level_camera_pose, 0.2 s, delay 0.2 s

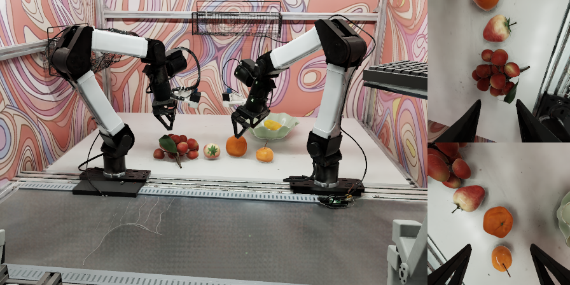R 103 404 1285, -26 92 30, 59 -10 80, 94. L -141 372 1263, 18 97 19, -1 19 -98, 56. Camera 503, 0 33 94, 100 0 0
R526601571474592530559490580094 L465593566518597519499519402056

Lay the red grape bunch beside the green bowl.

R524606573474592530558490581095 L467598567518597518499519402058
